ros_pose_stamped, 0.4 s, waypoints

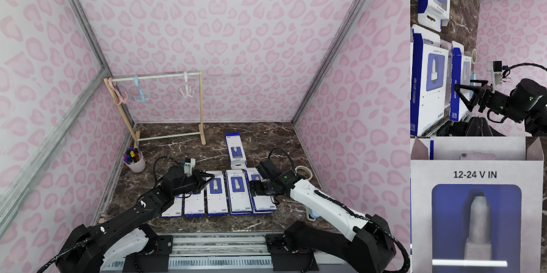R 205 -202 93, 30 6 -95, 4 -100 -5, 89. L 216 35 207, 42 -87 -27, 9 -26 96, 0. Camera -119 65 876, 64 -1 -77, -1 -100 0
right_pose: {position: {x: 0.2054, y: -0.2024, z: 0.0935}, orientation: {x: -0.988, y: -0.018, z: -0.153, w: 0.028}}
right_gripper: {position: 0.0887}
left_pose: {position: {x: 0.2156, y: 0.0354, z: 0.2069}, orientation: {x: 0.780, y: 0.165, z: 0.143, w: 0.586}}
left_gripper: {position: 0.0000}

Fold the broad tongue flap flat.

right_pose: {position: {x: 0.2120, y: -0.2101, z: 0.0919}, orientation: {x: -0.987, y: -0.009, z: -0.163, w: 0.004}}
right_gripper: {position: 0.0874}
left_pose: {position: {x: 0.2155, y: 0.0353, z: 0.2069}, orientation: {x: 0.780, y: 0.165, z: 0.142, w: 0.586}}
